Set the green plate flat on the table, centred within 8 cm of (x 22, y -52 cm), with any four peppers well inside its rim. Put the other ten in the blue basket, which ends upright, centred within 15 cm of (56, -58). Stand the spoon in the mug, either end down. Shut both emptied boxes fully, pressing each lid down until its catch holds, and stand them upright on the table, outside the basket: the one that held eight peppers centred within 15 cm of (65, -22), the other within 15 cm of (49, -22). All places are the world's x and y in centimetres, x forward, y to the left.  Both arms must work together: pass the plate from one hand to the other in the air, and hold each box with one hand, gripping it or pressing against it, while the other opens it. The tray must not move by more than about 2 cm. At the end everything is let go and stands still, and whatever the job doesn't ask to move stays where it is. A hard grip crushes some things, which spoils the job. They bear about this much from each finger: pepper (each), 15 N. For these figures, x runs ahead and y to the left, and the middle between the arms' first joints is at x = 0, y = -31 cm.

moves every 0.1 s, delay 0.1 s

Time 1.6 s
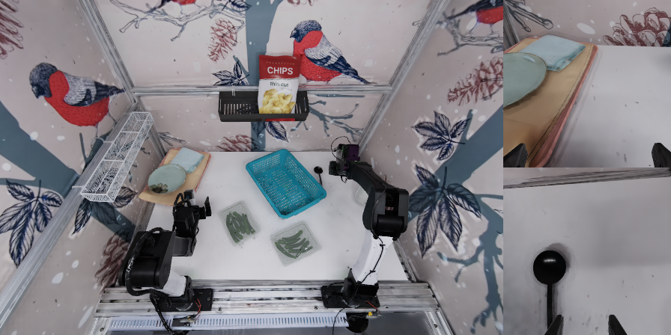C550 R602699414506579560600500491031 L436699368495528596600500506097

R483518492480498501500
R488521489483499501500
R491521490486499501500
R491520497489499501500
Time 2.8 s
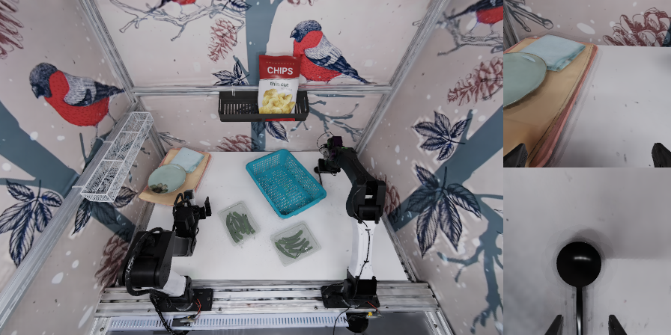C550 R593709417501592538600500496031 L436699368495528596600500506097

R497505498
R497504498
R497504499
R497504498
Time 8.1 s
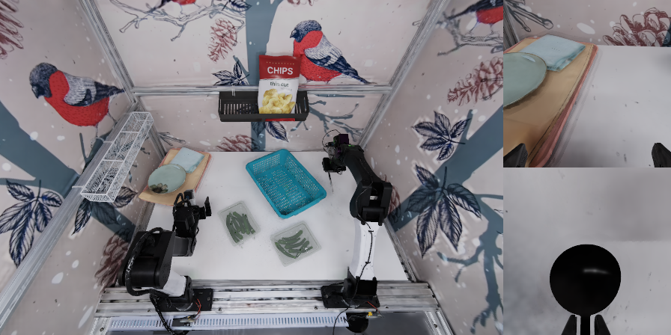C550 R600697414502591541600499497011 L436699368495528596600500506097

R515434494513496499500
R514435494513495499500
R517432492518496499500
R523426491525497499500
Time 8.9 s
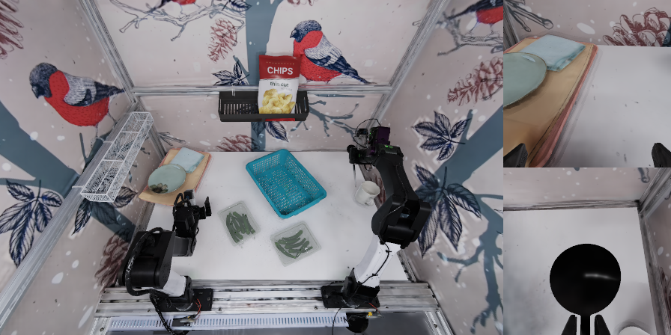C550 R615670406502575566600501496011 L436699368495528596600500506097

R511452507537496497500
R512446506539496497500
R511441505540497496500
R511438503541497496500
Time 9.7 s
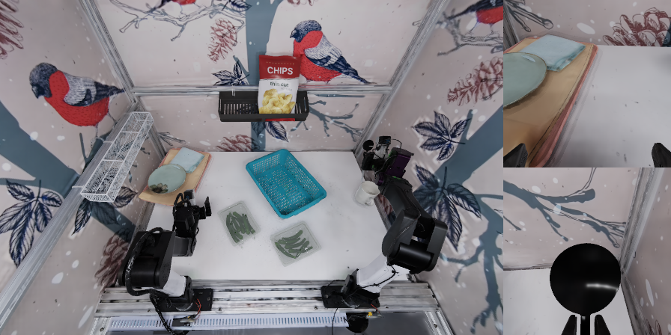C550 R626660404503531595600504495011 L436699368495528596600500506097

R525456484533497495500
R525469482525496495500
R520483484518496495500
R508504491512495496500
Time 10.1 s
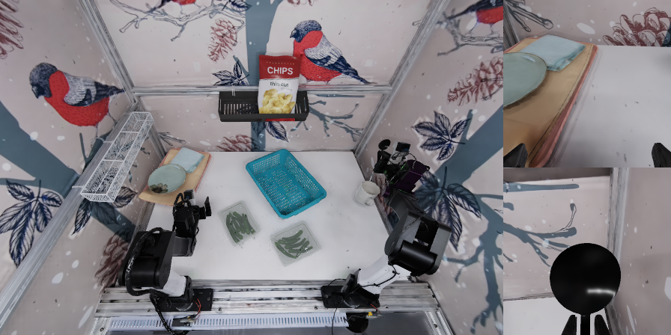C550 R638654400506507600600504494011 L436699368495528596600500506097

R498519496508495497500
R492527499506496497500
R493527498505497497500
R494526494506498496500
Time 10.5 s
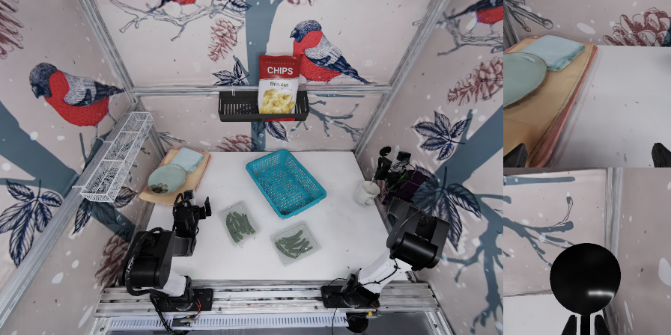C550 R640664398504504600600505496011 L436699368495528596600500506097

R494526490507498495500
R495518490507498495500
R497518489507499495500
R497518488507499495500
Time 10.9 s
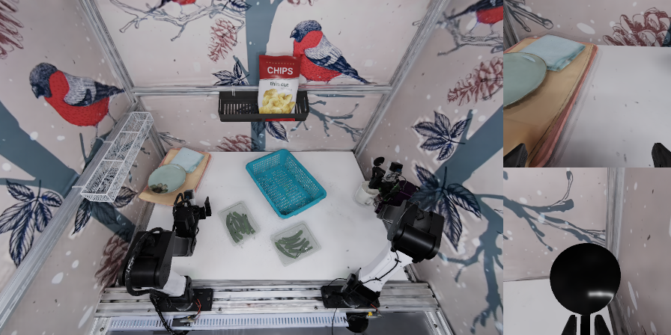C550 R639678396503504600600505497011 L436699368495528596600500506097

R496514489507499495500
R496512490506498496500
R496504492507498495500
R496497494507498495521
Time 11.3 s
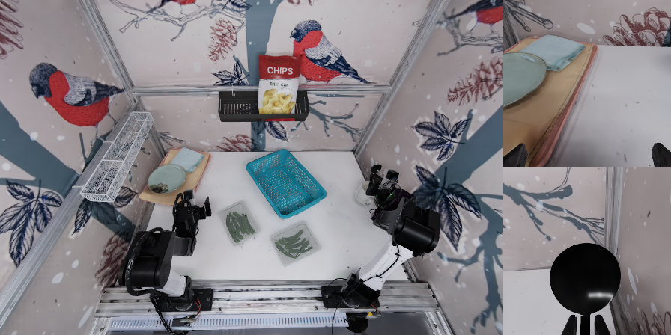C550 R640685393503504600600505497011 L436699368495528596600500506097

R495495495505499496521
R495493497504499497513
R495495497503499498500
R495496497503499498500
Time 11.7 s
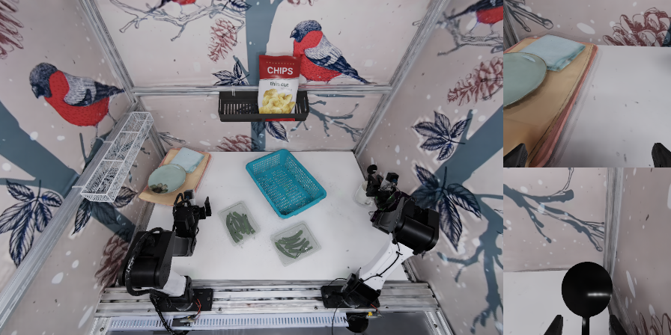C550 R640685393503500600600503497032 L436699368495528596600500506097

R495497497
R495493483
R496489471
R498486470
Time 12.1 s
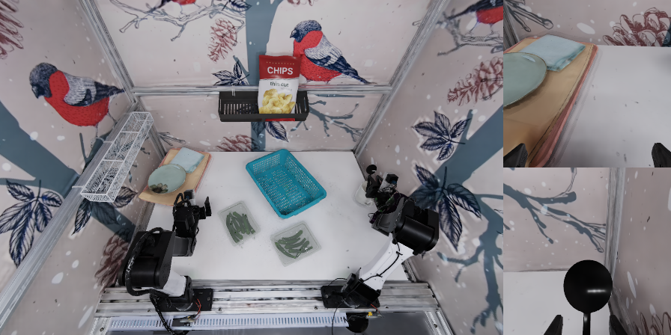C550 R639686390502500600600503498032 L436699368495528596600500506097

R496471470502499498514
R491467469501497497514
R487471466499497498507
R478485484494495498500
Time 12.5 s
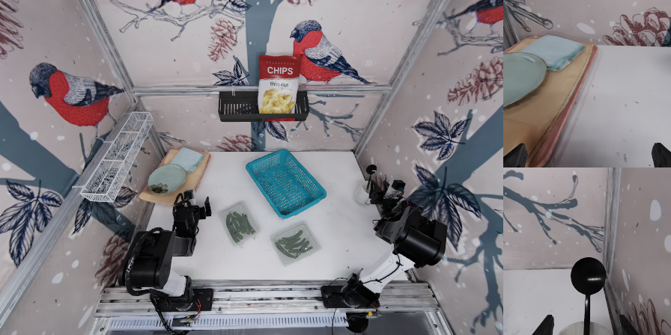C550 R638679379503498600600501497045 L436699368495528596600500506097

R468501505488493499500
R461513518484492499500
R468514517486494499500
R473508518487496497500
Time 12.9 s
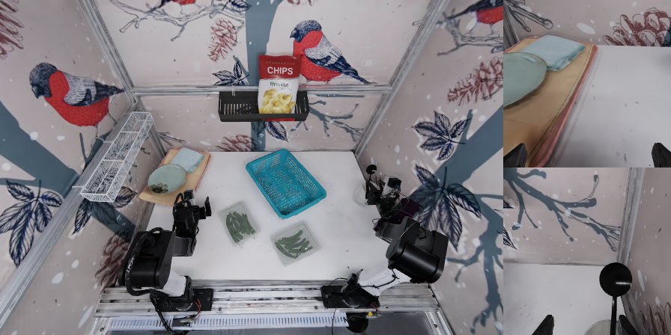C550 R628677379494506600600500506045 L436699368495528596600500506097

R474505521487497496500
R468502525486495495500
R475501519489496495500
R476504517488497495500
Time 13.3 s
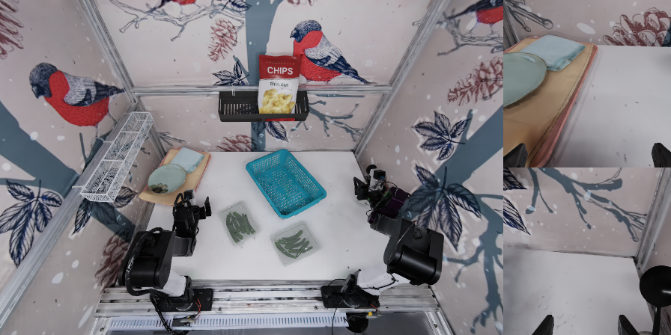C550 R616679386486519597599498514045 L436699368495528596600500506097

R473506518487497495500
R465503523486495495500
R473501518489496496500
R476506516488497496500
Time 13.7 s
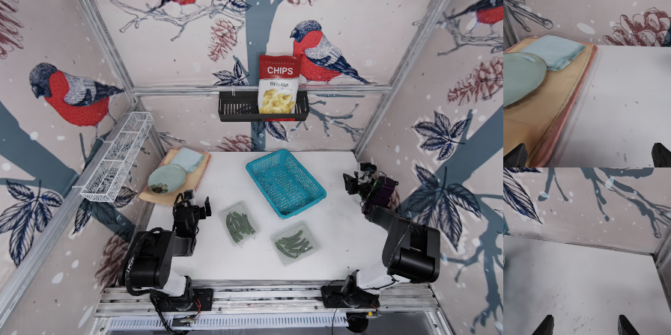C550 R606679392482529594598496520045 L436699368495528596600500506097

R474513517485497496500
R466514522484495495500
R472510517487496496500
R474511515487496496500
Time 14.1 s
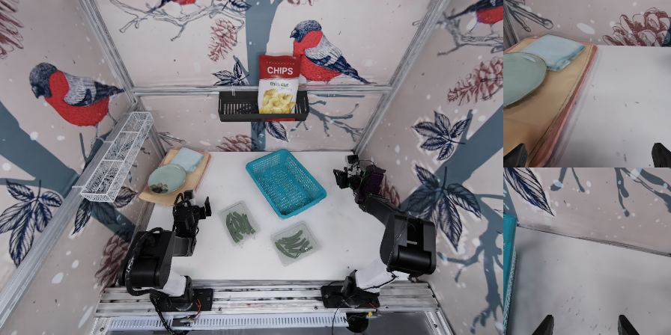C550 R598681398479538590597496525045 L436699368495528596600500506097

R473512516485496495500
R466510522484494495500
R470508515487495495500
R472511513487495495500
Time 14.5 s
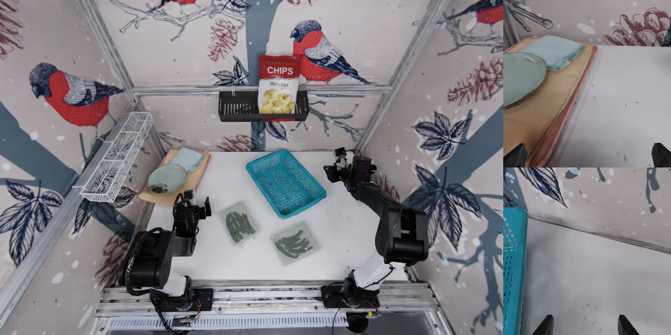C550 R589682405475548584595496530045 L436699368495528596600500506097

R471514513485495495500
R465512519484494495500
R470509512487495496500
R471510509486495495500
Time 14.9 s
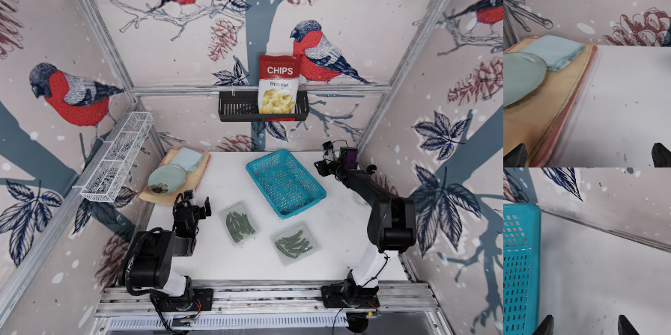C550 R579684411472558577593497536045 L436699368495528596600500506097

R471512510485494495500
R468511515485494495500
R470511509486494495500
R476515502487495496500
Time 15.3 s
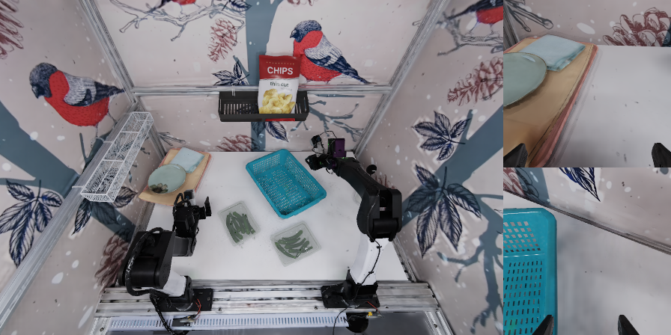C550 R570685418470566569591498541045 L436699368495528596600500506097

R482516499488496496500
R485516499490496496500
R486514500491496496500
R487511499493496497500
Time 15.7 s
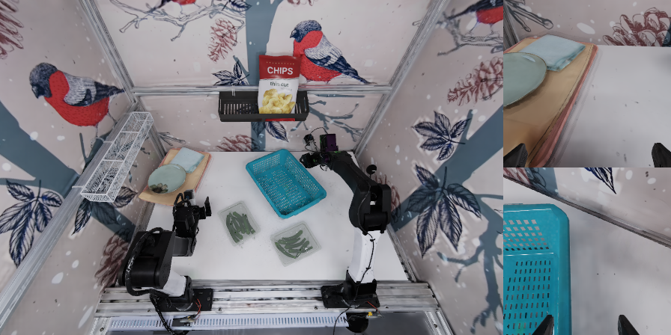C550 R564690420470573561590500545045 L436699368495528596600500506097

R488508499494497497500
R489507498495497497500
R488506499495497497500
R488506500495497497500
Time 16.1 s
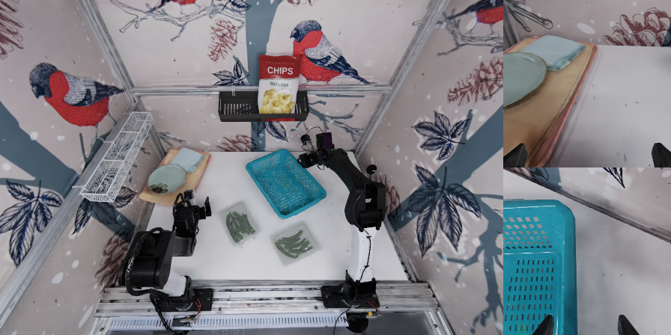C550 R562691421469575558589501546045 L436699368495528596600500506097

R489506499496497498500
R492505497496497498500
R494504495497498498500
R495502496497498498500
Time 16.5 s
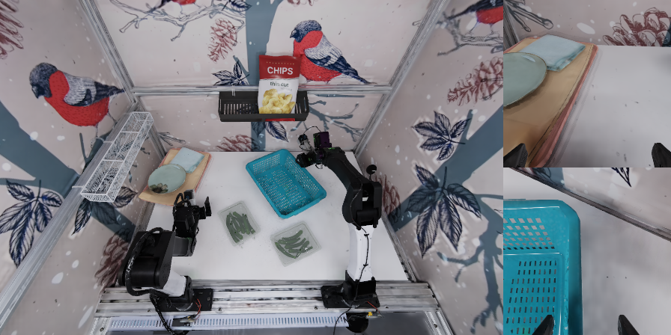C550 R560692422469576557589501546045 L436699368495528596600500506097

R495501497498498498500
R495501497498498498500
R495501497498498498500
R497502498
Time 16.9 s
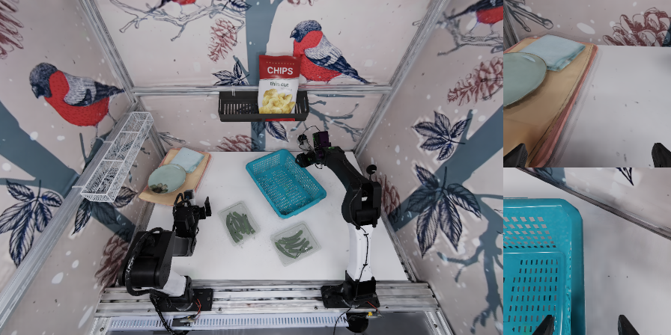C550 R560692422469577556588501547045 L436699368495528596600500506097

R499502499
R501502499
hold
hold
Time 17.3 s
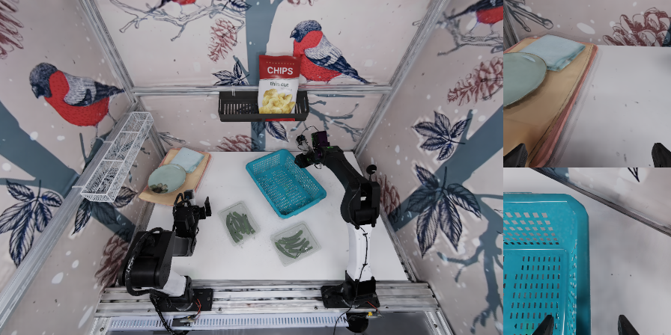C550 R559693421470579554588500548045 L436699368495528596600500506097

hold
R500507501 L514494498497505499495
R500513501 L528489495494510499495
R500519501 L536484495492513498494
R500523501 L540482496490515498494
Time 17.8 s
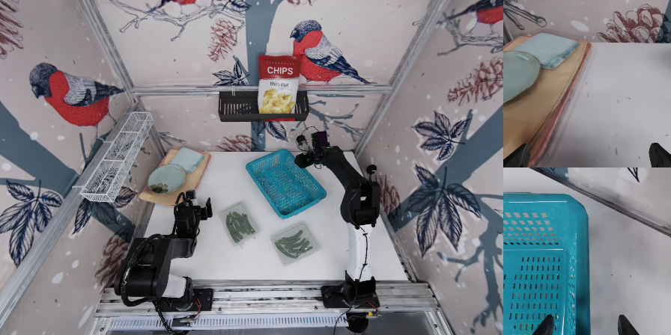C550 R559694421470578554588500548045 L441697367499530595600500501092

R500523501 L541488495487515498494
R499520503 L540494492485515498494
R499513502502500501495 L542498490484515498494
R500508503502500501495 L543498490484516498494
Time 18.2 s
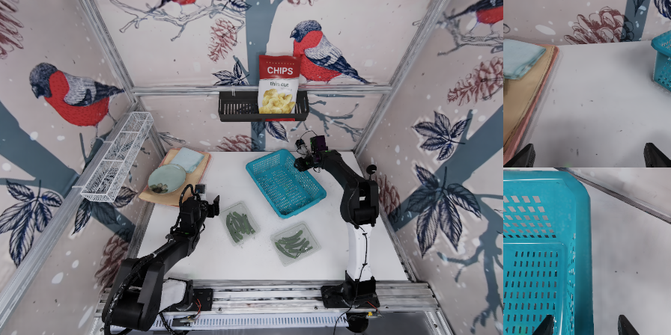C550 R559700421470579553588501548044 L455690366516539591599498483083

R500505502502500501494 L540497490486515498494
R500503502502500501494 L541496490487515497494
R500503501501500501494 L543497490487516497494
R500503500501500501494 L540496491488515496494
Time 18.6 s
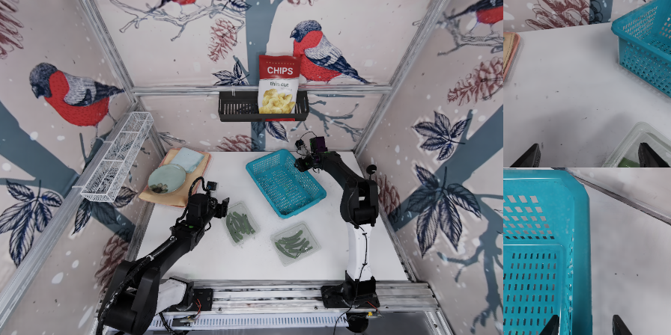C550 R559701421470578554588500548036 L466690364529548583595495470075

R500502500500500501494 L541498492488515496494
R500501500500500501494 L543502490487515497494
R500498501500500501494 L541501491488515497494
R500498501500500501494 L542500491488515497494
